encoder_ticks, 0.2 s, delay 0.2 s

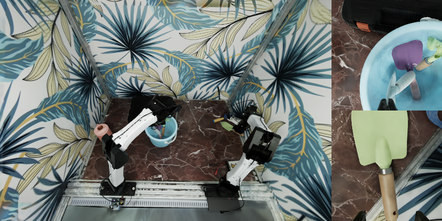R joints -26 111 85 -45 5 -70, 388 -513 81, 24 -21 -95, 64 -70 32, 51. L joints -44 107 116 -90 -28 -54, 323 112 247, 41 26 -87, 25 -95 -17, 2. Camera -97 47 886, 62 -1 -78, 1 -100 3
1748,3315,3019,1536,2102,1250,51,1549,3268,3367,1026,1730,1439,2

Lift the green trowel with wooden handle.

1743,3336,3017,1558,2096,1239,52,1551,3266,3331,1041,1742,1428,0
